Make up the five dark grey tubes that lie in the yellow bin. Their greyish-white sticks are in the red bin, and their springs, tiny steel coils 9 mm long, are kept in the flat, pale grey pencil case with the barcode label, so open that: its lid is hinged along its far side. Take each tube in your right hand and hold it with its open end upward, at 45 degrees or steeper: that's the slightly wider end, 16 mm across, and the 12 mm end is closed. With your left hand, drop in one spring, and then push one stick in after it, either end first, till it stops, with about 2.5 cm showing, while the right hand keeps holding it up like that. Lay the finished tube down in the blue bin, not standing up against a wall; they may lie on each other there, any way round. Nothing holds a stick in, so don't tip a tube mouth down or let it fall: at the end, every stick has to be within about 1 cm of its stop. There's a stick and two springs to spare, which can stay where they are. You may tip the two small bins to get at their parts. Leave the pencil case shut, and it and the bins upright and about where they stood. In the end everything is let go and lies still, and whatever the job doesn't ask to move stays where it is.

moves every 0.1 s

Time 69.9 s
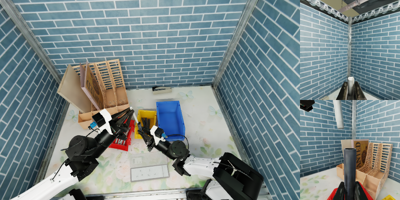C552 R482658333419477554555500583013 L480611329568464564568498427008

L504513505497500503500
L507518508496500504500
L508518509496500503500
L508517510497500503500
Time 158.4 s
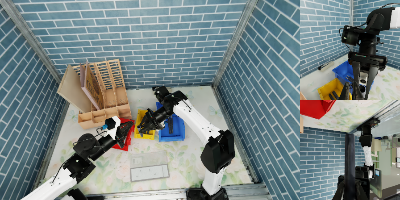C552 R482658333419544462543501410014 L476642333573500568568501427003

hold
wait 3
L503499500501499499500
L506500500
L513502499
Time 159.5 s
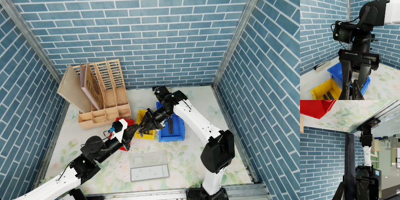C552 R482658333419544462543501410014 L482645332574501567567501426003

L501505504
L501503503
L501501502
L501500502
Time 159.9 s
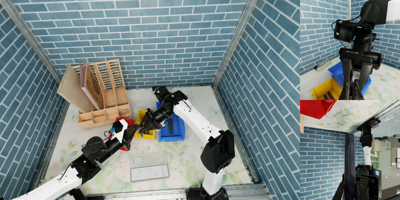C552 R482658333419545462543501410014 L482646332574501568568501426003

L500500502
L501501502
L501501502
L500501502500499500517
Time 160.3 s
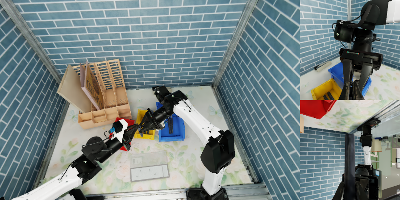C552 R482658333419545462543501410014 L482646332573500568568501427007

L500501501500499500517
L500500501500500500510
hold
hold
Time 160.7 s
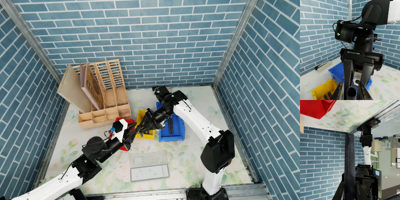C552 R482658333419545462543501410014 L482646333573500568568501427020

hold
L498494497501500499500
L495488495
L490488494501501499500
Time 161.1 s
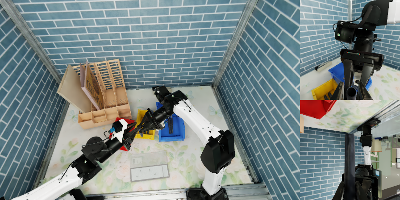C552 R482658333419545462543501410014 L482645332573499568568501427020

L486489493500501500500
L479501496495499504500
L472515500490497507500
L469524506486493509500
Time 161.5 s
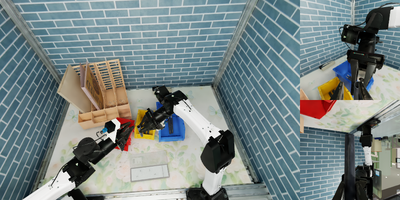C552 R482658333419545462543501410014 L474643332570501571571500430020

L470529511483490510500
L478539512479489512500
L482543513477488513500
L486542513477488514500
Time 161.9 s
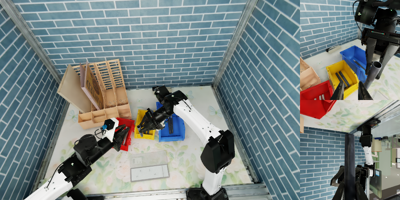C552 R482658333419545462543501410014 L469655334562522575577495437020

L487542513477488514500
L486539513477488513500
L484536512478488513500
L483533511478488513500
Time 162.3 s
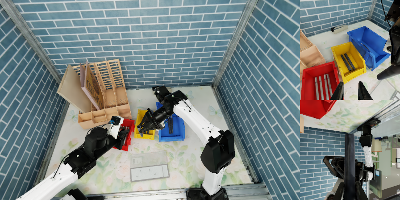C552 R482658333419545462543501410014 L466668339550547573584492447020

L482531510478488512500
L481530510478489513500
L479530509478489513500
L479529507477491512500
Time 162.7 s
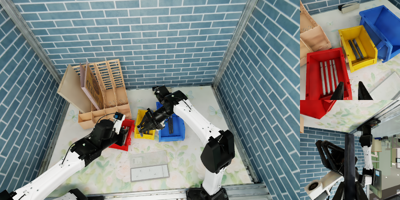C552 R482658333419545462543501410014 L462678343537567564590492457020

L480529505476492512500
L480528504476492512500
L481527504476492512500
L480527504477492512500
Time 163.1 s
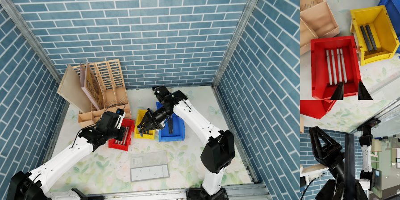C552 R482658333419545462543501410014 L457687347523583550594494467020

L480525504478492512500
L483518500483493510500
L486515498485495508500
L488513496487496507500
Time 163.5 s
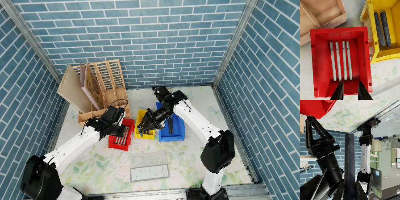C552 R482658333419545462543501410014 L454693350514592537596497472020

L489512499488496507500
L491511499489496506500
L491508498491497505500
L491506498493497505500
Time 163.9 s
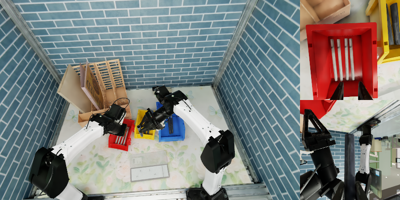C552 R482658333419545462543501410014 L453697351510595530597498474020

L491505498493497504500
L493506499494497504500
L492507499494497504500
L493504497495498504500
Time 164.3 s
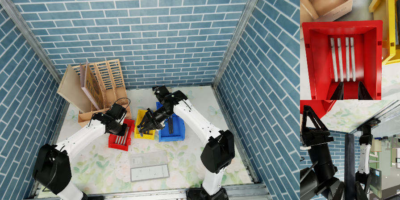C552 R482658333419545462543501410014 L453700351508596527597499475020

L493501497496498503500
L493498498497498503500
L493498498497498503500
L493498498497498503500
L493498497497498503500
